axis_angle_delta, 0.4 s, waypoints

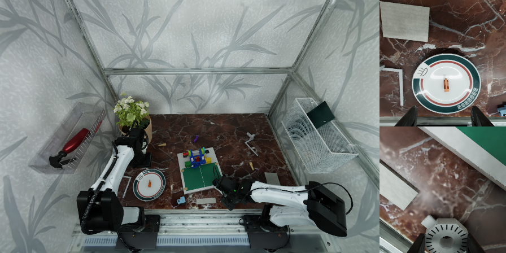R 107 -136 20, 12 12 -99, 71 -70 0, 44. L 244 296 153, 13 -1 -99, 0 -100 1, 59. Camera -125 54 902, 64 0 -77, 0 -100 -1

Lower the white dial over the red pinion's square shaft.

right position: 4.5 2.9 6.0; rotation: -0.06 0.07 1.00 19.0; gripper: 0.0
left position: 0.0 0.0 0.0; gripper: 6.0
